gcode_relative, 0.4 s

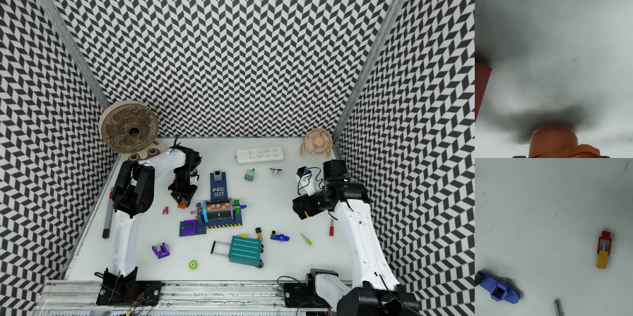R 250 -288 184, 38 18 -91, 43 -90 0, 92. L 331 182 28, -34 12 -93, -34 -94 0, 35. Camera -114 -60 871, 64 1 -77, 1 -100 -1

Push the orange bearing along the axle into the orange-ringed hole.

T1 G91 G1 X0.0 Y0.0 Z0.0 A0.0 B0.0 C0.0 S92.5
T2 G91 G1 X0.0 Y-0.6 Z-0.3 A0.0 B0.0 C0.0 S34.5
